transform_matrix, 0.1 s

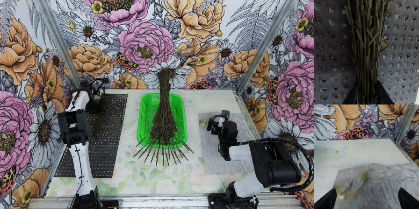R 386 -337 108, 93 -20 -31, -19 -98 6, 95. L 532 354 39, 27 -21 -94, -4 -98 21, 27. Camera -134 60 865, 65 -5 -76, -6 -100 2
right matrix: 0.316 -0.186 0.931 0.386 -0.002 -0.981 -0.195 -0.337 0.949 0.060 -0.310 0.108; gripper: 0.095
left matrix: 0.963 -0.035 0.268 0.532 0.024 -0.976 -0.214 0.354 0.270 0.213 -0.939 0.039; gripper: 0.027

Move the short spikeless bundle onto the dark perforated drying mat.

right matrix: 0.315 -0.186 0.931 0.386 -0.002 -0.981 -0.195 -0.337 0.949 0.060 -0.310 0.108
left matrix: 0.950 -0.064 0.305 0.541 0.007 -0.975 -0.224 0.364 0.312 0.215 -0.926 0.035; gripper: 0.000
